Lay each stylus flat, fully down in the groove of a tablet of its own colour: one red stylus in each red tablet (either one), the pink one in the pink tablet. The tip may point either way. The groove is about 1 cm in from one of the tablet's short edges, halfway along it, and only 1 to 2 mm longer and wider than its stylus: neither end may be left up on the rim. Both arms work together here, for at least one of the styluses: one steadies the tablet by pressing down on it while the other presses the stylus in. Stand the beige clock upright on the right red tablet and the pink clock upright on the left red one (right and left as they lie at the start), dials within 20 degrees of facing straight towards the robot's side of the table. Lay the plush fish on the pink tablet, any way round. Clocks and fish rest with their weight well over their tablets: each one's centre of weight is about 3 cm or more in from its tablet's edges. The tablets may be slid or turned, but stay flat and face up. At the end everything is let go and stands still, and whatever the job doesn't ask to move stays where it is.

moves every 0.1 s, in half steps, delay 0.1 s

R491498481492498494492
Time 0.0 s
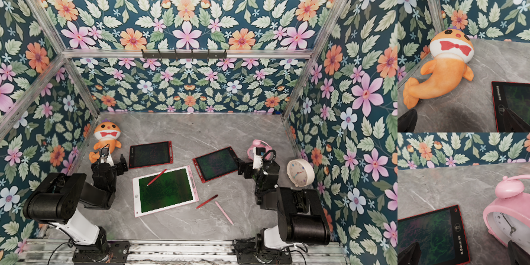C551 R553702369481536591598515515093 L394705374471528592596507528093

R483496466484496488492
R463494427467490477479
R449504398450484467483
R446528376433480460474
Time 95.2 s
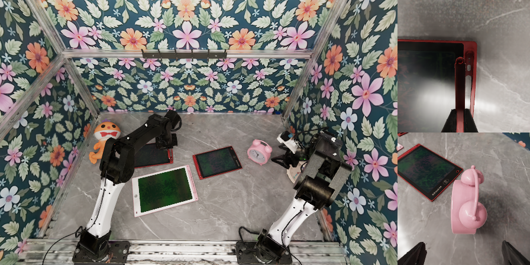C551 R585697372439564546561501580081 L458720395497599517599501516009

L509540501
L507546500493500503500
L506548499493500503500
L506550499493500503500
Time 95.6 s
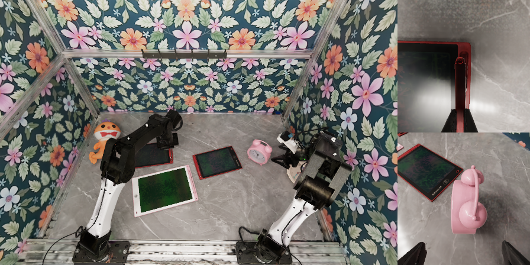C551 R585697372439564546561501580081 L459720396497598518599500516009

L504546498493500503500
L505546496493500503500
L503546495492502504500
L502546494492502504500
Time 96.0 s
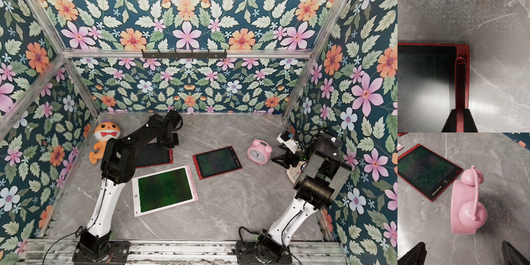C551 R585697372439564546561501580081 L459720396497598518599500516009

L502546494492502504500
L502546494492502504500
L502540494492500504500
L502522497
hold
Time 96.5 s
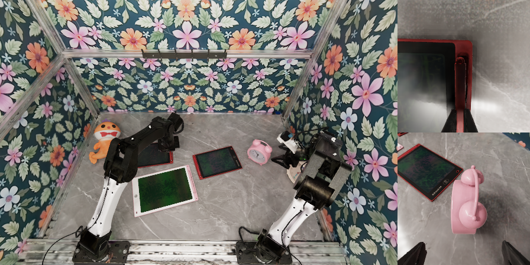C551 R585697372439564546561501580081 L459726395496599515599502516009

hold
hold
hold
hold
hold
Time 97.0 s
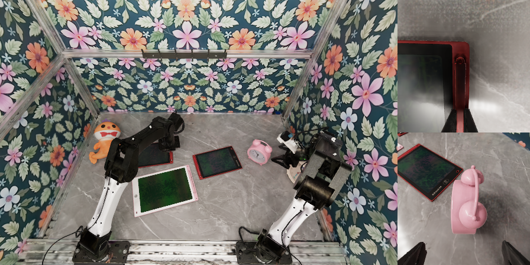C551 R585697372439564546561501580081 L460726396496599515599502516009

hold
hold
L498502499500500500514
L497500500500500500509
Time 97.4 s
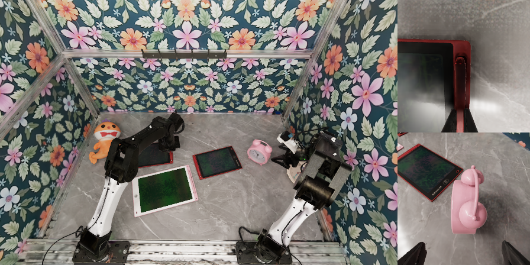C551 R585697372439564546561501580081 L460726395496599514599502516010

hold
hold
hold
hold
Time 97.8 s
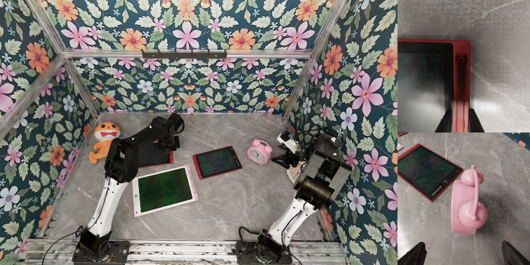C551 R585697372439564546561501580081 L460726395496599514599502516018

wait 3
L501494498
L501488498
L500484510
L497482522
L497486535501502498482
L490500535497502500482
L484514526496502502494
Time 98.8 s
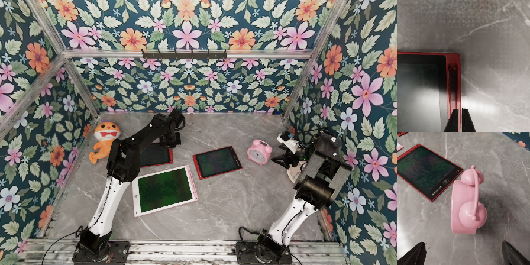C551 R585697372439564546561501580081 L461723400497598517599500516003

L482518519493500503500
L485516504493500503500
L492512501
L493510493
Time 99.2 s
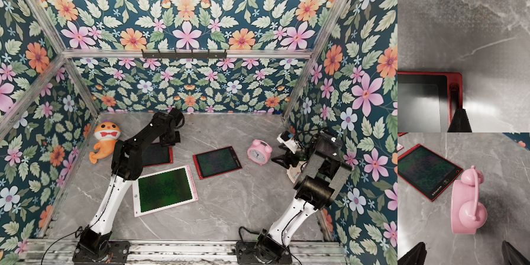C551 R585697372439564546561501580081 L460725403496599516599502516000

L495512489
L496512485
L497508483
L498510479
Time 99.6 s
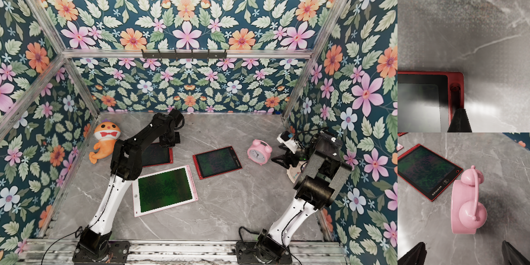C551 R585697372439564546561501580081 L460726403496599516599501516000

L497510476
L495510472
L496512468493500503500
L497512463490500503500
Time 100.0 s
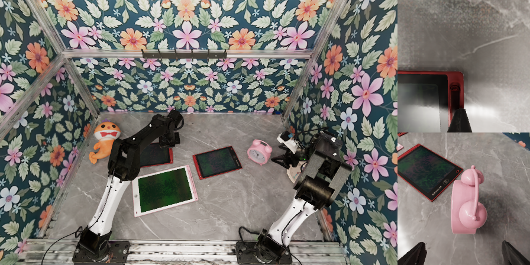C551 R585697372439564546561501580081 L460726403497598519599499516000

L496512460490500503500
L495512462488500504500
L497512463488500504500
L496512468486500502500
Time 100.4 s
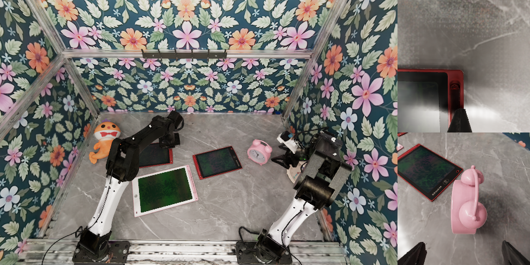C551 R585697372439564546561501580081 L460726402497598521599499516000

L496512468486500502500
L496512468486500502500
L496510468486500502500
L496510468488500504500
L496510468489502502500
L497510473489502502500
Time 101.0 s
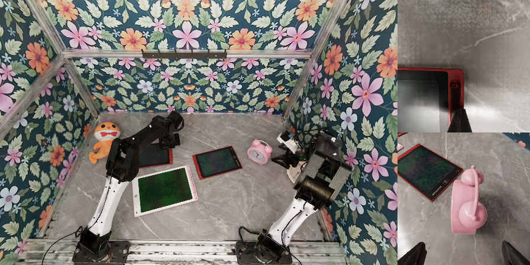C551 R585697372439564546561501580081 L460726400497598519599500516000

L497510483492500501500
L499510492
L497510493
L498510496
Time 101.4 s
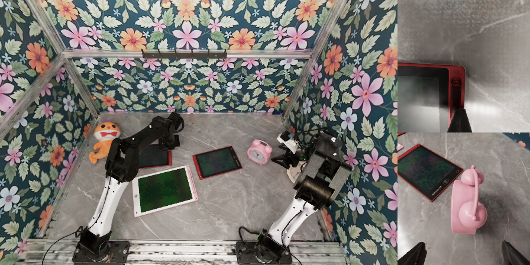C551 R585697372439564546561501580081 L459726398496598517599501516000

L498510499
L498508499
L497508500
L499508504
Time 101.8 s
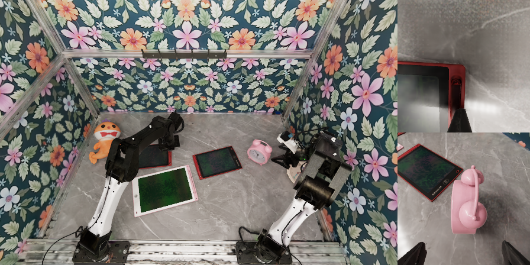C551 R585697372439564546561501580081 L459726397496599515599502516000

L501508506
L501508506
L501508506
L501508506
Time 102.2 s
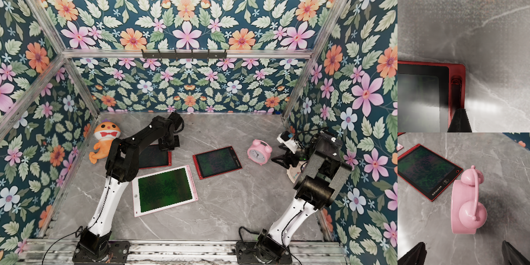C551 R585697372439564546561501580081 L459726397496599515599502516000

L501504506
L501502506
L502492504
L503484502
L506460485
L508438469
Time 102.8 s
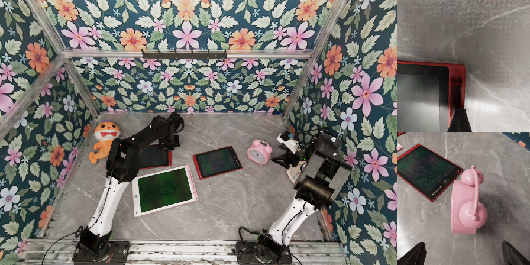C551 R585697372439564546561501580081 L459726397495599514599502516000

L507426459503500500524
L510416455504502498524
L509416480511500495517
L511414508519500491500
